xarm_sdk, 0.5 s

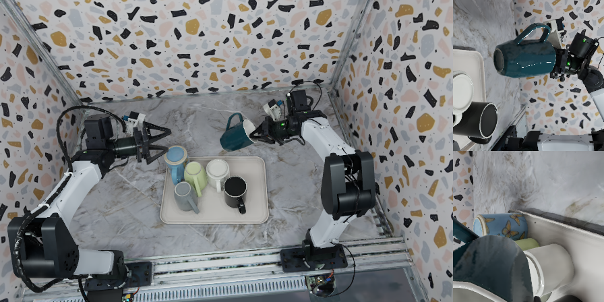R 376 -156 178, 27 77 -58, 4 -61 -79, 8. L 324 123 259, 27 -93 -25, -4 -27 96, 95. Camera -171 -40 943, 54 -2 -84, -8 -100 -2
right.set_servo_cartesian([375.8, -156.4, 178.3, -126.3, -11.1, -11.1])
right.set_gripper_position(70)
left.set_servo_cartesian([324.4, 123.0, 259.3, 104.5, -6.5, 14.8])
left.set_gripper_position(850)

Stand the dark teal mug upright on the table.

right.set_servo_cartesian([417.1, -295.8, 146.5, -166.9, -13.3, 10.4])
right.set_gripper_position(0)
left.set_servo_cartesian([327.1, 118.6, 204.7, 138.8, -8.8, 16.1])
